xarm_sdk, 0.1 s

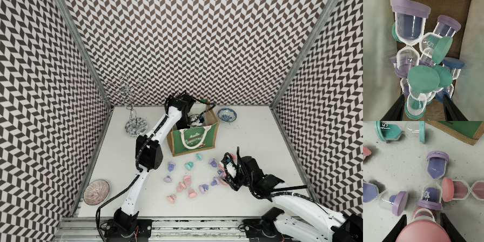R 211 -147 63, 44 44 -78, 71 -70 0, 40. L 450 56 106, 13 -11 -98, -97 -23 -11, 52. Camera -112 62 883, 63 1 -77, 0 -100 -1
right.set_servo_cartesian([210.8, -147.4, 62.9, 179.7, -38.6, 45.6])
right.set_gripper_position(366)
left.set_servo_cartesian([450.1, 55.5, 105.6, -173.9, -8.1, -77.3])
left.set_gripper_position(480)

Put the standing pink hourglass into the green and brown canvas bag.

right.set_servo_cartesian([205.0, -152.0, 66.4, 180.3, -36.4, 45.0])
right.set_gripper_position(164)
left.set_servo_cartesian([448.2, 55.6, 104.0, -174.8, -8.0, -77.1])
